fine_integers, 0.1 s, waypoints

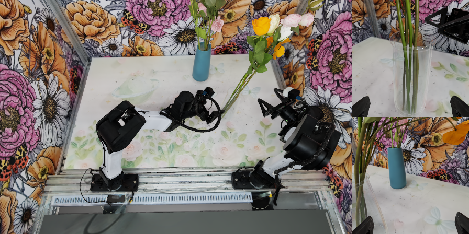R 318 -368 185, 85 53 0, 53 -85 -1, 95. L 304 -146 157, 36 -91 -21, -93 -37 2, 94. Camera -160 22 888, 48 1 -88, -1 -100 -2
31780,-36835,18537,-19024,-5360,-18966,9478,30374,-14615,15702,16639,-11115,13331,9394

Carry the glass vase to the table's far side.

31842,-36893,18555,-19120,-5342,-18893,9430,32125,-18746,15626,16526,-11062,13577,9466
